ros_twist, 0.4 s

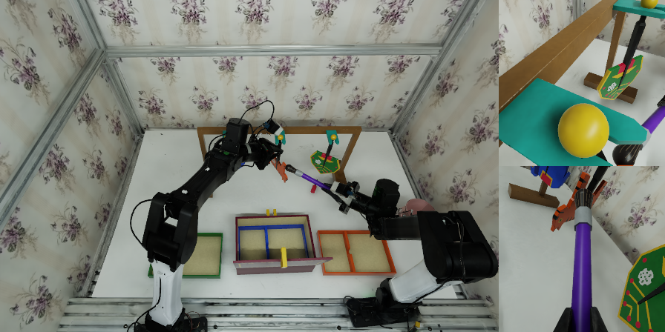R 358 -210 130, 69 70 -20, 69 -54 48, 14. L 461 -55 221, 33 -86 -40, -93 -36 2, 12. Camera -109 95 891, 61 -6 -79, -10 -99 0

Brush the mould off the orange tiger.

right_twist: {linear: {x: -0.029, y: -0.031, z: 0.017}, angular: {x: 0.08, y: -0.08, z: 0.02}}
right_gripper: {position: 0.000}
left_twist: {linear: {x: 0.004, y: 0.001, z: 0.002}, angular: {x: 0.00, y: -0.03, z: 0.01}}
left_gripper: {position: 0.000}
